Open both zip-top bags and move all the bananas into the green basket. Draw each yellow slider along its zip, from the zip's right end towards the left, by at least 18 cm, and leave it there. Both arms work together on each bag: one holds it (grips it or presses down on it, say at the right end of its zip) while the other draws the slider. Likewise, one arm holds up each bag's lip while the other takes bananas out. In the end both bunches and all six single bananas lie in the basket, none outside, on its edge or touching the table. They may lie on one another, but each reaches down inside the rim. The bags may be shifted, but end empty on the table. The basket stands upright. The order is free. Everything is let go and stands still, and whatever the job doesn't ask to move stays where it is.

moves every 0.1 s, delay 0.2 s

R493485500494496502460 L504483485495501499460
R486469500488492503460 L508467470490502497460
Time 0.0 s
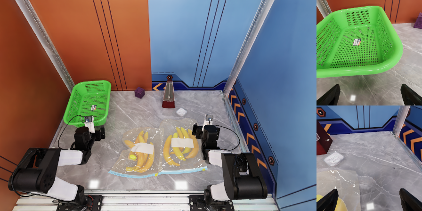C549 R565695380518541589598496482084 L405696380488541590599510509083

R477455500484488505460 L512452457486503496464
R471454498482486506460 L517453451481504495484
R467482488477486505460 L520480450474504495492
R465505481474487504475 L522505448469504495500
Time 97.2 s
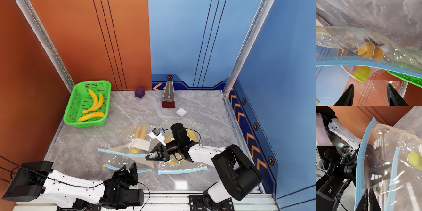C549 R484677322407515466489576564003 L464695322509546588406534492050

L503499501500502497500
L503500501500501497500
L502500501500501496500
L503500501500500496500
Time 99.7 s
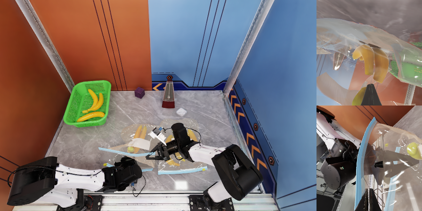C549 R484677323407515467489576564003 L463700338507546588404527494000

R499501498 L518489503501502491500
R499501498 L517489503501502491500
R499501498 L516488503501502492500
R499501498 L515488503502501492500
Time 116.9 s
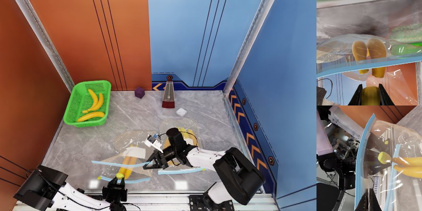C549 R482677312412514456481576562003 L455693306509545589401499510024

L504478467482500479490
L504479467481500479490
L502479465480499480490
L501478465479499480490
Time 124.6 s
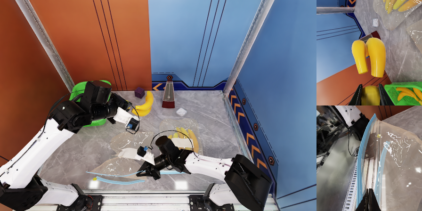C549 R474685306414541471489541591002 L469627360546561564453579459024

R483514496516494498499 L496508532502499498490
R481513498515493498499 L495509530502500498490
R477512498515492499499 L492509531502500498490
R471513498515491498499 L485510537503498498490
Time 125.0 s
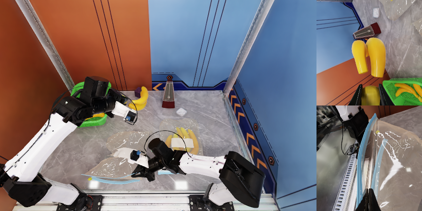C549 R468687306415547475489530595002 L463631370541562567455578456024

R478511496513491499499 L491509530503500498490
R478510496512491499499 L491511529502500498490
R477510495511491500499 L489511530502500498490
R471510494511491500499 L482513535502498498490
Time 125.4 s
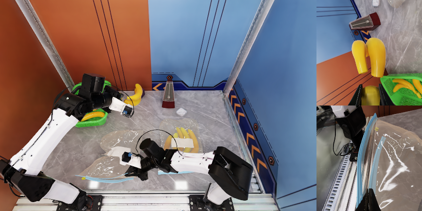C549 R460689308417551478487521597002 L456634379536562569458577453024

R478509493509491500499 L488511528503500498490
R477509492508492500499 L487513527502500498490
R475508491507492500499 L485512527503500498490
R469509491508491500499 L478514532503499498490
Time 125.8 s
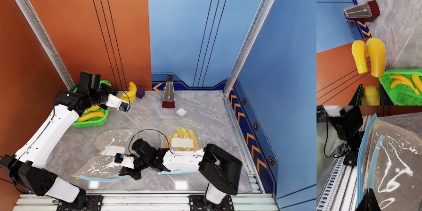C549 R452691309418553480486515598002 L449638386532563571460577450024

R476508490507492500499 L485513526
R476508490507492500499 L485514525502500499490
R475509489508492500499 L483514525503500499490
R469510490509491500499 L475516528503498499490
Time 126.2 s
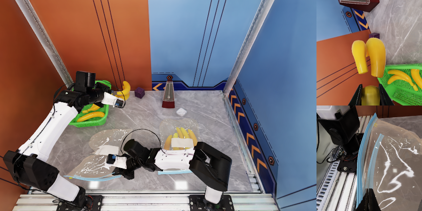C549 R444691310418555482486511598002 L439643394526563573463576447024

R476509489507491500499 L481514524
R483511489510491500499 L481515523502500498490
R489514489514491499499 L480515523503500498490
R489516490517491499499 L473518525503499498490
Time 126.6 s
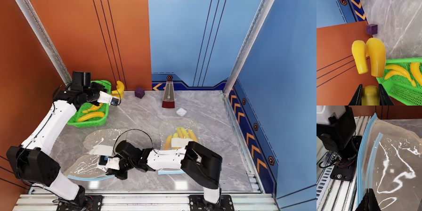C549 R437693310419557485486505599002 L430647400521564574466576444024

R490515490515491499499 L480515521
R492512489511491500499 L481516520503500499490
R494510489508491500499 L479515519503499499490
R495508489505490501499 L471518521503498499490
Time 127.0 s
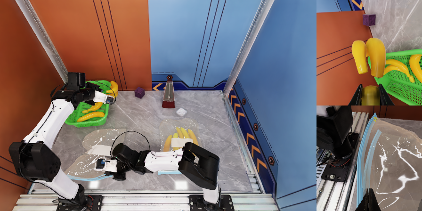C549 R436695310420559491486496599002 L420652404517564575469576442024

R495508489505490501499 L477516519503499499490
R495507488504490501499 L477518518503499499490
R495507488504490501499 L477518517504499499490
R496506488503491501499 L469520519504498499490
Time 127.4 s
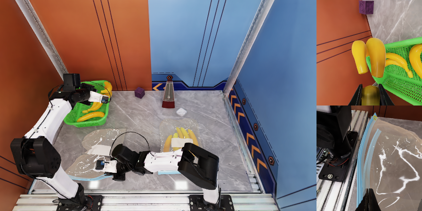C549 R435695310420559492485494599002 L411657408511564576472575440024

R497506489502492501499 L476516516504499499490
R498505489501493501499 L476517516504499499490
R498505489501493501499 L476518515505499499490
R498504490500494500499 L468520517505497499490
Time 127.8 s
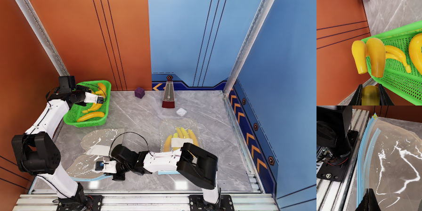C549 R435696310420560491483491598002 L402661411506564576476575439024

R499504490500495500499 L474518515504498499490
R499503490499495500499 L475519514505498500490
R499503490499495500499 L475520513505498500490
R499504490499495500499 L468523514506497500490
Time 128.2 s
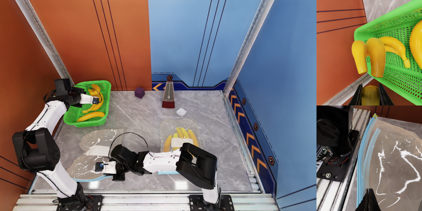C549 R435696310420560491482491598002 L392667413501563577480576438024

R499503490499495500499 L474519513505498500490
R499503490499495500499 L475522512505498500490
R499503490499495500499 L477524512506499501490
R499503490499495500499 L472529513507498501490
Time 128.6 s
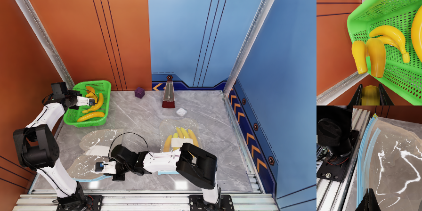C549 R435696310420560491482491598002 L382673415496563578484576438024

R499503490499495500499 L477524511505499501490
R499503490499495500499 L481527511505500501490
R499503491499495500499 L485528512507501501490
R499503490499495500499 L489523510506502501490
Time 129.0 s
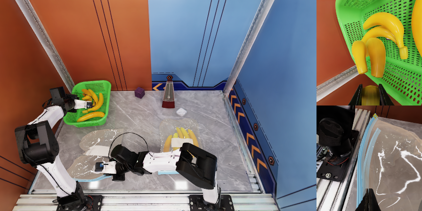C549 R435696310420560491482491598002 L374682416491562578486577438024

R499503490499495500499 L492525509505503500490
R500503490499495500499 L497522509505504500490
R500503490499495500499 L500513509506504500490
R500503490499495500499 L501510506505504499490
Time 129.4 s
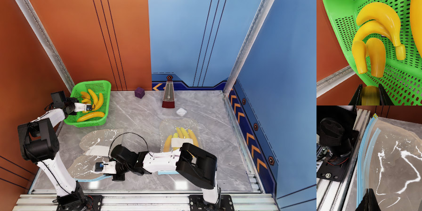C549 R434696310420560491482490598002 L370690418490560579487578439024

R500503490499495500499 L502505505504504499522
R500503490499495500499 L502503504504504499522
R500503490499495500499 L502504503503504499515
R500503490499495500499 L502505503502504499500
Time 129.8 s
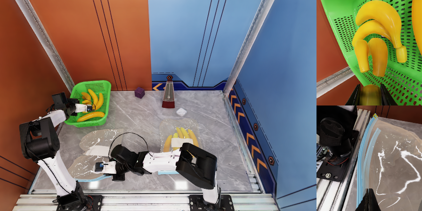C549 R434696310420560491482490598002 L370690419490559580486579440044

R500503491499495500499 L502507501501503499500
R500503490499495500499 L502508500
R500503490499495500499 L502497493
R500503490499495500499 L501483487
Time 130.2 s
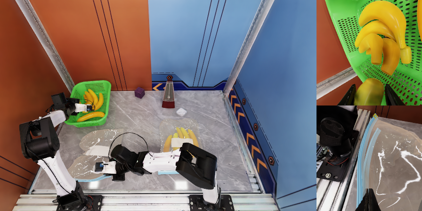C549 R434696310420560491482490598002 L371692419493557582485581443044

R500503490499495500499 L500467483500498500500
R500503491499495500499 L500450481501497501500
R500503490499495500499 L501450486502497501500
R500503490499495500499 L500448486502496501500
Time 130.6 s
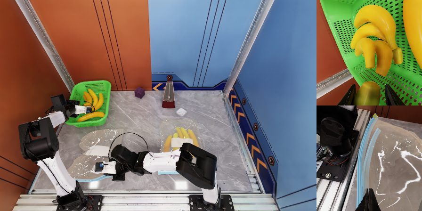C549 R434696310420560491482490598002 L371689416493559581486580441044

R500503490499495500499 L499451486500495501500
R499503490499495500499 L498448485499494500500
R500503491499495500499 L497452489501494501500
R500503490499495500499 L497453488502494501500
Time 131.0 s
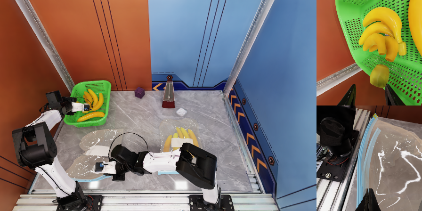C549 R434696310420560491482490598002 L372679412492559580486579441044

R500503490499495500499 L498461487501495501500
R500503490499495500499 L499463486501495500500
R500503490499495500499 L499461488502495501500
R500503491499495500499 L498461489503495501500
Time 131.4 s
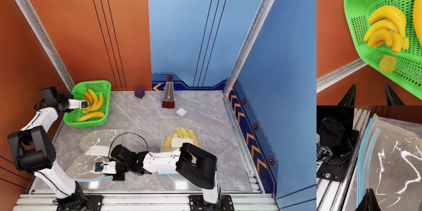C549 R434696310420560491482490598002 L372672410491559580487579440044

R500503490499495500499 L498462491503495501500
R500503490499495500499 L498465491503495501500
R500503490499495500499 L498467491503495501500
R500503491499495500499 L498467491503496501500
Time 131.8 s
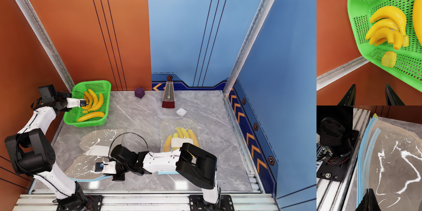C549 R434696310420560491482490598002 L372668408490559580489579440044

R500503490499495500499 L498466492503496501500
R500503490499495500499 L498467493503496502500
R500503490499495500499 L498469494503496502500
R500503490499495500499 L498472494503496502500
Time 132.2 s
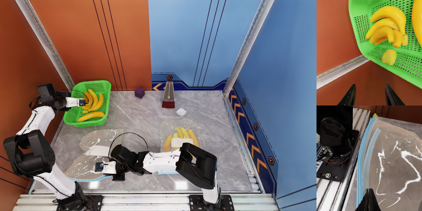C549 R434696310420560491482490598002 L372665407489560579489579439044

R500503490499495500499 L498474495504497501500
R500503490499495500499 L498474495504497501500
R500503490499495500499 L499474495504497501500
R500503490499495500499 L499476496504497502500
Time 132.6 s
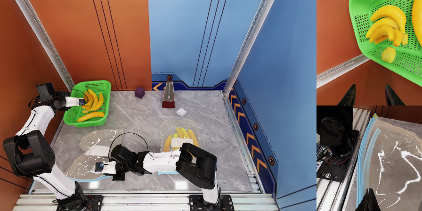C549 R434696310420560491482490598002 L372665407489560579490579439044

R500503490499495500499 L499483498503498501500
R500503490499495500499 L499495499
R500503491499496500499 L500504500
R500503490499495500499 L501507500
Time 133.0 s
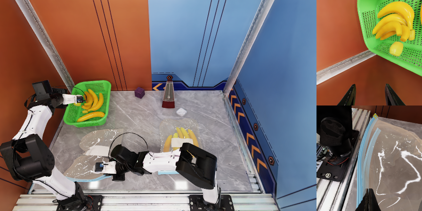C549 R434696310420560491482490598002 L371657406486556582490581443044

R500503490499495500499 L501506501
R500503490499495500499 L500505501
R500503490499495500499 L500505501
R500503490499496500499 L500505501
R500503491499496500499 L501505501
R500503490499495500499 L501505501
R500503491499495500499 L501505501
R500503491499496500532 L514506497496497496491
R500503491499496500532 L529507493492493491491
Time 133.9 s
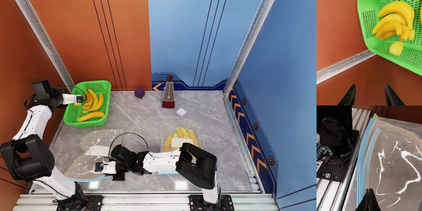C549 R434696310420560491482490598002 L371657406485556581490581442044

R497496494500496503521 L532507491491492490492
R489474503504498510500 L537501487491491489500
R490475504504499509500 L534495484492488489500
R490476506505500509500 L535491482493487489500
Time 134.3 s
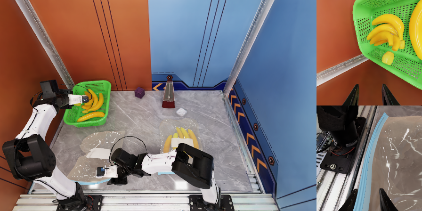C549 R437703306426565485478498597033 L381661405487565575499576435033

R496471507505500509500 L539488479494487489500
R502466508505500508500 L538485476495487489500
R508464508504500508500 L537483475495486490500
R507472507503500506500 L524483481497489492500
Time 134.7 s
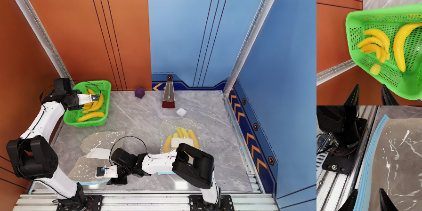C549 R437701306425564485477496597033 L394663401488573567514568428033

R512480509502501503500 L524485480498489492500
R515485510 L527487478497489492500
R519484510 L534486475497488491500
R514484508 L528484480499491493500
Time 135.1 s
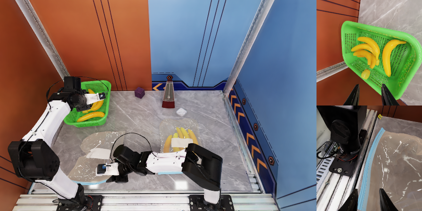C549 R441694307422561485477494597033 L406662396488578561527562426033

R519480514502501500540 L525484479499490493500
R527479519501501499540 L525484477498489492500
R535477524501501498540 L531483475498488491500
R528481519501501499521 L526484479499491493500
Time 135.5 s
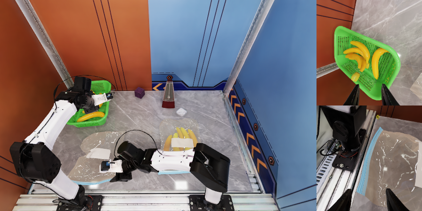C549 R446688311422561487478494597077 L417661391490582557537556426033

R528483516501500498510 L524486477499490493500
R530485516500499496500 L524487475498489493500
R535482520500499496500 L529485472498488492500
R528480519 L524484477500491493500
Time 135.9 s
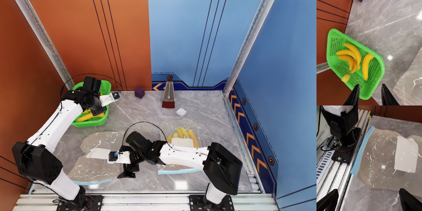C549 R456684317424564487480495598092 L427660385492585553546550427033

R526476517502499499500 L522487476499490493500
R528475517502499499500 L522489474498488493500
R534474520502499498500 L527487472498488492500
R527477518 L522488477499490493500
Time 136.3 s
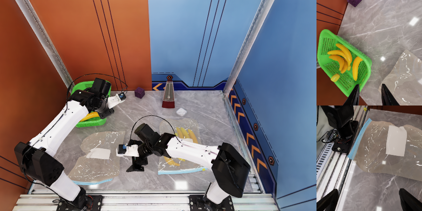C549 R463681323426566488480496598092 L436659380494587550554544429033

R529480514502499498500 L521491477498489493500
R533484512501499497500 L521494475497488493500
R540484515501499496500 L526494473497487493500
R532484514 L522495477498490495500
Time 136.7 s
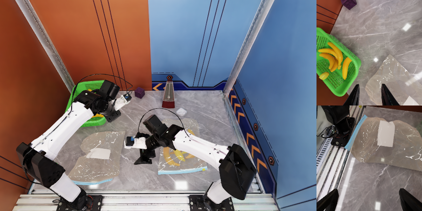C549 R474676330428569490483497598092 L447657372498588547564537433033

R532486510502499498500 L520498478497489495500
R535489508502498497500 L521501477496488495500
R542489510501499496500 L526502474495487494500
R533489509502499497500 L521501479496490496500
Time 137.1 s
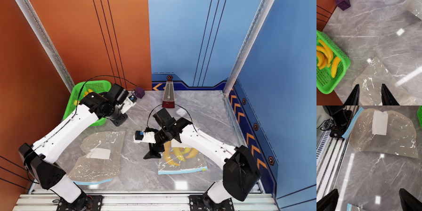C549 R485675335431572491484497599092 L457657365501590544572530437033

R533492506502499497500 L519502479496488496500
R536495504501498496500 L520503477495487496500
R543496507501499496500 L525504473494486495500
R534494506501499497500 L519503478496490496500
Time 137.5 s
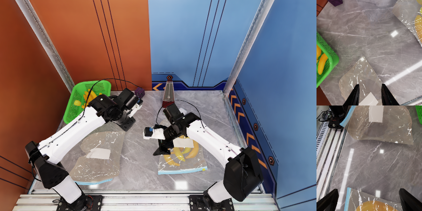C549 R494675338434575492485498599092 L464658359502592540578523442033

R534496504501499497500 L518505477495489496500
R536497504501499496500 L520506475495488496500
R543499506501499495500 L525509472494487496500
R534498505501499496500 L521508477495490497500
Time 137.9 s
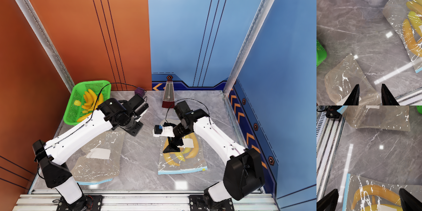C549 R508676343437577494488497599092 L474660351504593536585516450033

R534500504501498494500 L519509477494489497500
R537503504500499493500 L520509476494488497500
R545506507499500492500 L524510472494487497500
R537506505498500493500 L519509476495490498500
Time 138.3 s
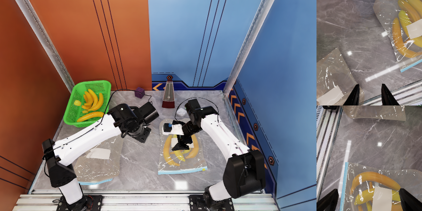C549 R518675346439579497489495599092 L482663344505595532590509457033

R537507504498499492500 L518512476494489499500
R539507504498498492500 L518513477494488499500
R546507506498500492500 L523515474494487499500
R537507503498499493500 L516513477495490500500
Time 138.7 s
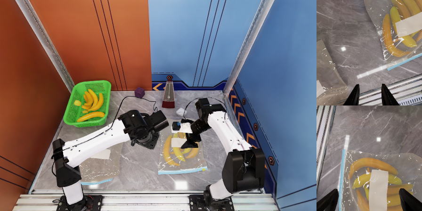C549 R530677349444583499492495600092 L491667337506596527594504466033

R536509501497499493500 L516515477495490500500
R537511502497498492500 L516516477495489500500
R544514505497500492500 L520520475494488500500
R536511503497500493500 L516517479495490501500
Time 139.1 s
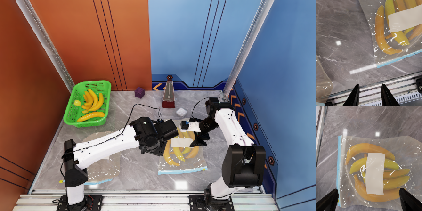C549 R541680352448586501493495600092 L498672330505597523597501475033

R534515501497499493500 L508510487497493501500
R533519502497498493500 L501502495499496500500
R538524504497499493500 L498497498
R532521503497500494500 L497497499
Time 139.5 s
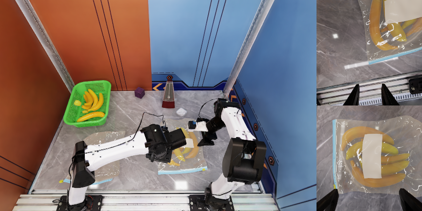C549 R551685354453588501494496600092 L502676326504598519598499481033

R529525503498499495500 L496497500
R527530502498499495500 L495497499
R529537502497500495500 L495497499
R525533499496500495500 L495497499
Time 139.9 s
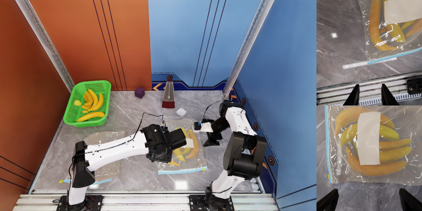C549 R559690357456590502495495600092 L502676326505598519598499482033

R521529500497499496500 L496497500
R518525499497499496500 L497497500
R517524498497499497500 L498497500
R516523496496500497500 L499497501
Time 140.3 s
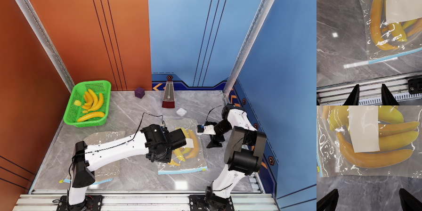C549 R565699359459591503496495600092 L501677326503598519598500482033

R514520495496500497500 L500497501
R511517494496500498500 L500497501
R510515494495500498500 L500497501
R509515493495500499500 L500497501
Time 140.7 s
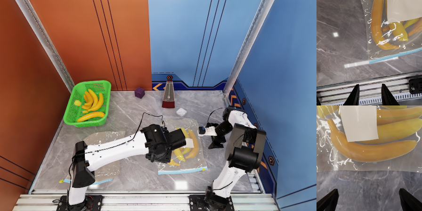C549 R568704360461592503496495600092 L501677326503598519598501482033

R509515493495500499500 L500497501
R509515492495500499500 L500498501
R508513491495500499500
R506510491495500499500
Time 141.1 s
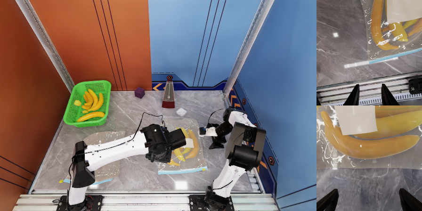C549 R570706361461592504496494600092 L501676326503598519598500482033

R504508490495500499500
R504507490494500499500
R503507490494500500500
R503507490494500500500
